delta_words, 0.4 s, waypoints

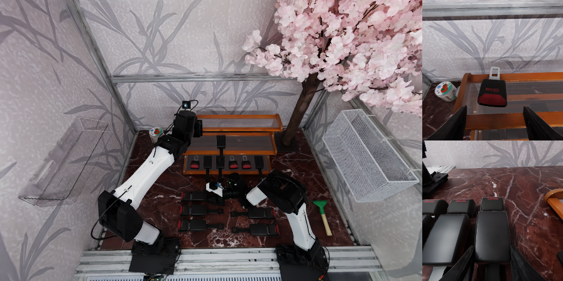R -35 878 356, -94 34 1, 2 2 100, 46. L -99 570 570, 3 42 91, 100 1 -4, 70. Camera 905, -1 77 63, 100 1 0

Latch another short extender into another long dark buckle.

R tipaway 0 open 12 L right 0 open 1
